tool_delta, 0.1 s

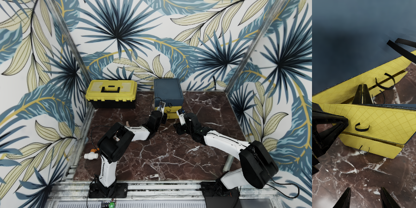R 150 790 457, -37 68 63, 90 11 41, 44. L 56 778 554, 35 32 88, 93 0 -37, 3. Camera 902, 1 78 62, 100 -1 0

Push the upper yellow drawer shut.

R518502522488535517501 L507494504501502501499
